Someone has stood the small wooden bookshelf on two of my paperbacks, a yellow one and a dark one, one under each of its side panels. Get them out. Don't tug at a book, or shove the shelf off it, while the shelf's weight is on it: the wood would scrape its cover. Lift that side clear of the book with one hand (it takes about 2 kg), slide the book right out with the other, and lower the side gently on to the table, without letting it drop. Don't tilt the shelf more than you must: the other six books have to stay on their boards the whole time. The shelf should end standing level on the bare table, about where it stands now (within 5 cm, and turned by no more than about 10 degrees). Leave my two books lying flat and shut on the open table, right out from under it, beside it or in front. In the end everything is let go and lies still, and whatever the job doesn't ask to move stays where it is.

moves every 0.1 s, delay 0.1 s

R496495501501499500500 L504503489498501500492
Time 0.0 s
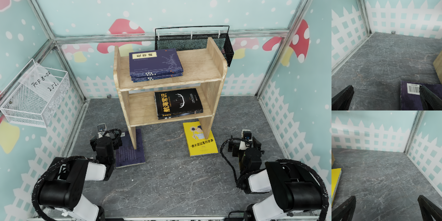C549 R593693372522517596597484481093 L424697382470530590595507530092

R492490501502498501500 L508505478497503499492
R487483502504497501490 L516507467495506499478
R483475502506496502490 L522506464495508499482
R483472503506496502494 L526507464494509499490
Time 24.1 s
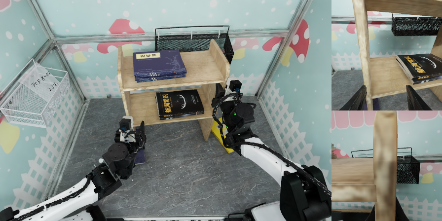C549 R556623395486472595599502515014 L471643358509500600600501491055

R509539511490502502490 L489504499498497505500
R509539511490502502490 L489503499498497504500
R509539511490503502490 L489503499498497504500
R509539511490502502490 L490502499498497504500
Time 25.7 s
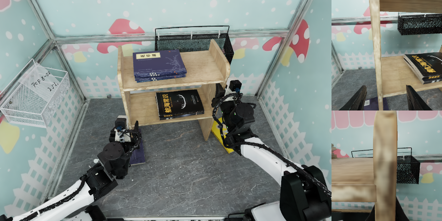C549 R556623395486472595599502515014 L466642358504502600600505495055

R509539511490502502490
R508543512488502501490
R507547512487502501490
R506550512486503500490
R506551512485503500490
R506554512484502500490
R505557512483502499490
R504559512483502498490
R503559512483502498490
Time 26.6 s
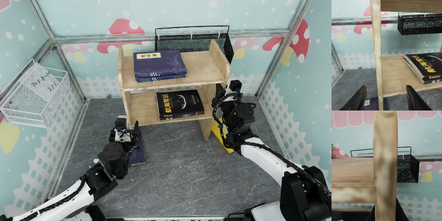C549 R557624395487472595599503515014 L466642358504502600600505495055

R503559512483502498490
R503559512483502498490
R504559512483502498490
R504559512483502498490
R503558512483502498490
R503557512483502498490
R503556511484502498490
R502555511484502498490
R502555511484502498490
R500548511486501498514
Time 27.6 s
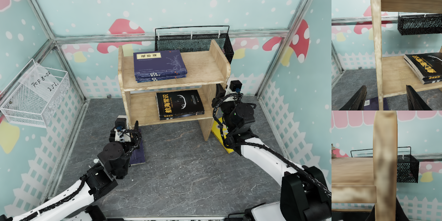C549 R557624394487472595599503515014 L466642358504502600600505496055

R497542511487501499510
R498543510486501499540
R498540508487501499530
R499544500484501498517
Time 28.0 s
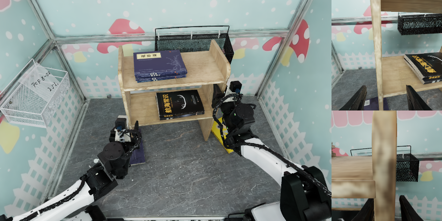C549 R557625394487473595599503515046 L466642358504502600600505496055

R500547491481501497500
R502551478478502496500
R503552469476502496500
R502556466473503495500
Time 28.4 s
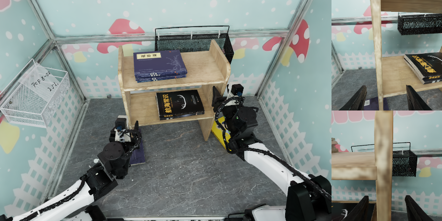C549 R558626388486477596599503515054 L466642358504502600600505496055

R503563467471503494500
R504569468469504493500
R504574469468504492500
R492579479469501491493
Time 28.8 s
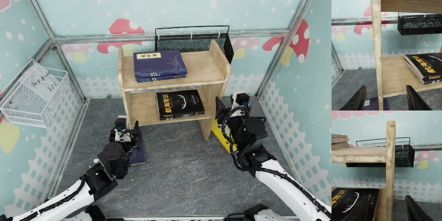C549 R558628374484487598599503516054 L466642358504501600600505496055

R492573492473501492493
R483578498475498490500
R485573500478499491500
R476572499480496490491
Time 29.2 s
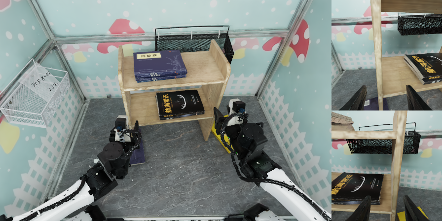C549 R554636368480499598598502520048 L466642358504501600600505496055

R472571500481494490491
R472570500482493490495
R471569499483493490491
R469565497485492490491
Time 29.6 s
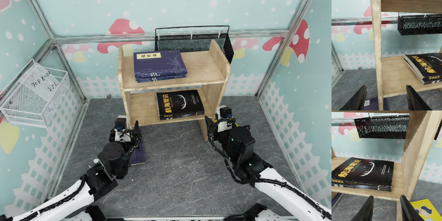C549 R546647368473510596596499527038 L466642358504501600600505496055

R468560495487491491495
R468560494488491491490 L500494508504499499500
R468560493488490490491 L501487515507498499500
R469558493489491490495 L501483519509497499500
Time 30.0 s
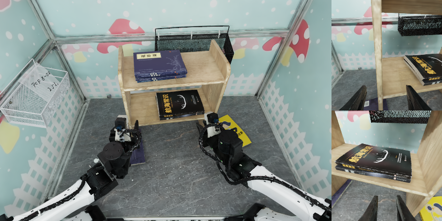C549 R536657367464517592593497537025 L466641359503500600600504497055

R469559492489491490491 L499475523512497499500
R468559491489490490491 L496470527513496500500
R471558491490491490495 L494466526514496500500
R471559490490491490493 L496465526513497500496
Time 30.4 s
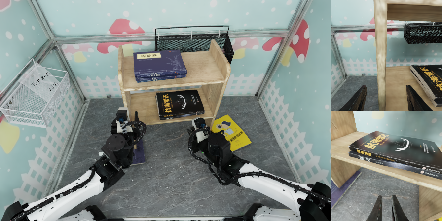C549 R525666366455523586588496547014 L464637368495492600600504505055

R470559489490491490493 L498467525513497501500
R471558489491491490500 L498471523511498502500
R471558490491491490495 L500479520507499502490
R470555490492492490495 L500486517504501503490
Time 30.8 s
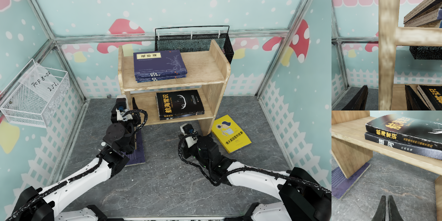C549 R515677364447529580582494557002 L463629377489482598599503512049

R471552491492492491500 L502490515501502503495
R469549492493492491500 L503494512500503503481
R468545495495492493500 L505497509499504502481
R469543495495492493500 L505501507498504502490
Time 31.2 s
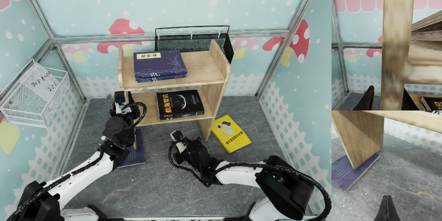C549 R505688362442536573576493564000 L461624381487478597599501514028

R468546494495492493500 L505505506498504502476
R469546494495493493500 L506507504497503502477
R470545495495493493500 L505508503497503501487
R480540494495495493500 L504508503498503500487
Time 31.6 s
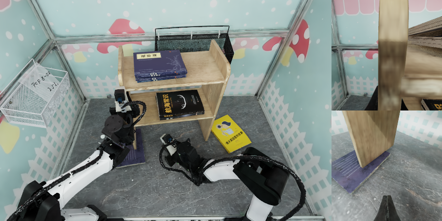C549 R495696363437538568571492570000 L462623382488477597599503513013

R484537495496496493500 L504507502498503500487
R487535495496497494500 L504506502498503499490
R486537495496497493500 L504505502499503499490
R489539495495498493500 L504505501
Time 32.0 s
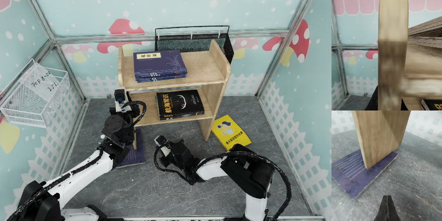C549 R488700363434537565567492573000 L462623382488477597599503513013

R492537494495498493500 L504504501
R494535494495498493500 L504504501
R495535494495498492500 L504504501
R494535494495498492500 L504504501
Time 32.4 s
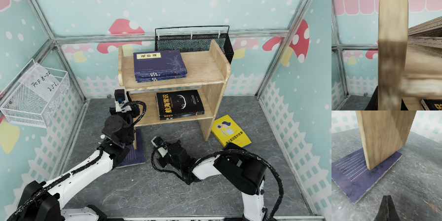C549 R485702364432537563566492575000 L462623382488477597599503513013

R495536493495499492500 L504503500
R496537492494499492500 L504503500
R499535492494499492500 L504503500
R502533493494500492500 L504503500
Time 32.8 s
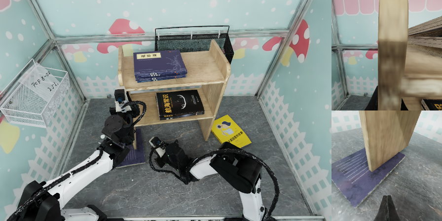C549 R482704364431537562565492576000 L462623382488477597599503513013

R503532493495500492500 L503503500
R504532493495500492500 L503503500
R504532493495500492500 L504503500
R504533492494500492500 L503503500
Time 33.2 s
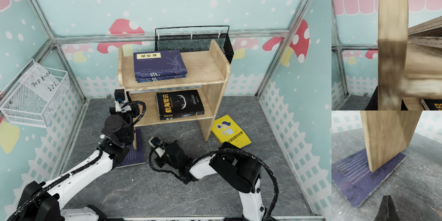C549 R482704364431537562564492576000 L462623382489478597599503512013

R504530493495501492500 L502503500
R504521494496501494500 L502503501
R504513497497501496500 L502503501
R505508500498501497500 L502503501
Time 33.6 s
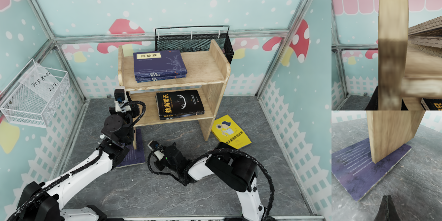C549 R482710362432542560563492577000 L462623382489478597599504512013

R505506501 L501503501
R504504501 L501503501
R503502501 L501503501
R502501501 L502503500
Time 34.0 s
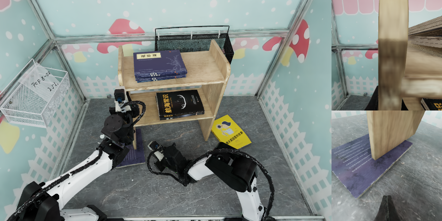C549 R482711362433544559563492577000 L462623382489478597599504512013

R502500501 L502503500
L502503501
L501503501
L501503501
R498502505 L499491496504499500490
R497503510 L497478492508497501490
R493505520 L494464488512496502490
R490504530 L491450484516496502490
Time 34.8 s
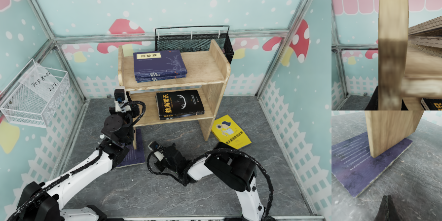C549 R483713363434546560563491577000 L462623382489478597599504512013

R490500525 L491450484516496502490
R489500524 L492450484516496502490
R488503524 L492450484516496502490
R487503525 L491450484516496501490
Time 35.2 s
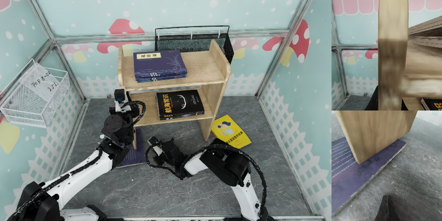C549 R481715371435545561565491575000 L462623382489478597599504512013

R490503523 L491450484516496501490
R493505512 L491450484516496501490
R493506505 L492451484516496501490
R495509500 L492451484516496501490
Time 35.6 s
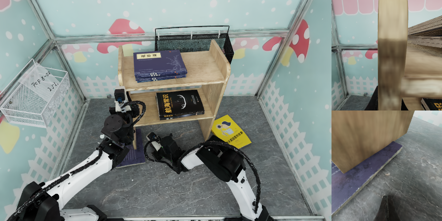C549 R479717378435545561565491575000 L462623382489478597599504512013

R496514499 L492452484516496501490
R499518498 L495458487514497501490
R501522496 L497463490512497500490
R502523495498498498500 L498465491512497500490
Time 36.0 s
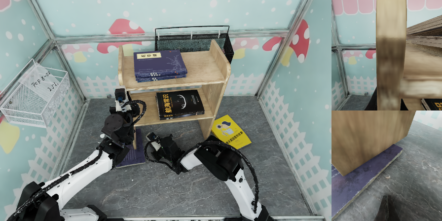C549 R478717379433541562565491575000 L462623382489479597599505513013

R504524494497498497500 L498469492511498500490
R505525493496498496500 L499473493510498499490
R506526492495498495500 L500476494509498499490
R506527492495498495500 L501478495508498499490
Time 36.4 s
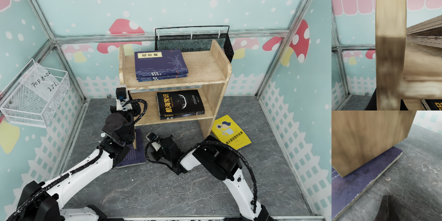C549 R477717379432538563565491575000 L462622382488479597599505513013

R506527492495498495500 L501478495508499499490
R506527492495498495500 L502481496508499499490
R507527491494498494500 L503484497507499499490
R507527491494498494500 L503485498507499499490
